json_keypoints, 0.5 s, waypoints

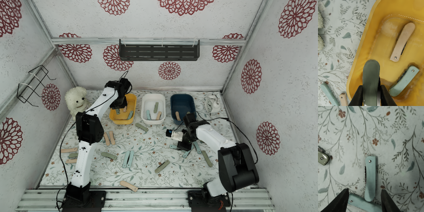R 257 -178 66, 8 33 -94, 96 -27 -1, 49. L 500 208 108, 25 29 -92, 32 -92 -21, 24. Camera -125 -53 879, 64 -1 -77, -1 -100 1
{"right": {"points": [247.6, -217.9, 178.8, 223.8, -168.9, 66.4, 290.6, -187.4, 65.6]}, "left": {"points": [470.2, 173.0, 218.8, 507.4, 187.9, 103.6, 493.1, 228.8, 112.8]}}

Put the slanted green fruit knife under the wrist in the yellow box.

{"right": {"points": [254.7, -216.8, 134.2, 230.8, -167.7, 21.7, 297.9, -186.5, 20.9]}, "left": {"points": [469.7, 173.3, 151.4, 503.3, 198.4, 38.5, 497.1, 217.0, 42.6]}}
